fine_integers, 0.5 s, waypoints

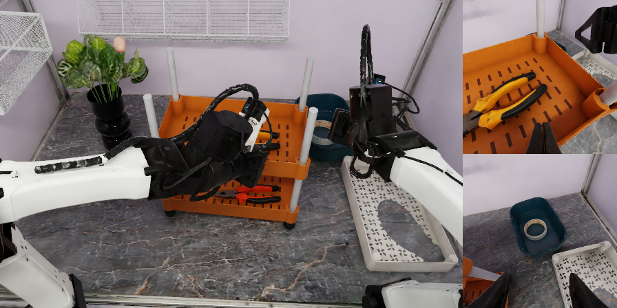R 354 -280 236, 85 -17 -50, -25 -96 -10, 59. L 253 -60 252, 71 -53 -47, -59 -80 0, 0. Camera -249 -4 768, 69 -1 -72, 0 -100 1
35424,-27988,23561,26582,-4141,15420,5946,25287,-5954,25230,23198,-7640,14014,0

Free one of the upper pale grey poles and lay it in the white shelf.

22183,-25888,30701,24956,-3367,17511,6036,25092,-5710,24253,23506,-8030,13763,0
